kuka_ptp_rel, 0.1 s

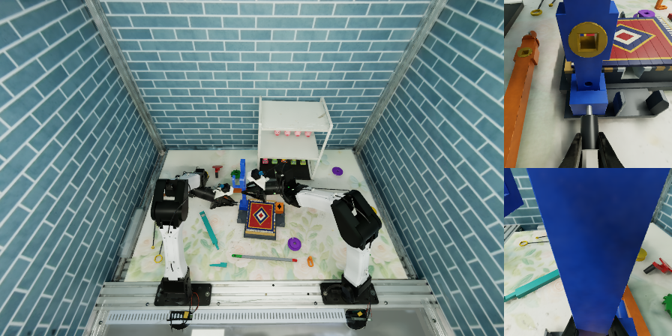R joints 33 113 69 20 -49 -19, 358 81 158, 9 96 -26, 100 -10 0, 22. L joints -2 126 80 -51 60 98, 365 145 36, -9 -86 -50, -99 11 0, 16. Camera -122 58 892, 63 -1 -78, -1 -100 0

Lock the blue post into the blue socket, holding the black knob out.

R: PTP_REL {A1 -0.04, A2 0.21, A3 -0.36, A4 0.56, A5 -0.04, A6 -0.02}
R: GRIP(0.0)
L: GRIP(0.0)
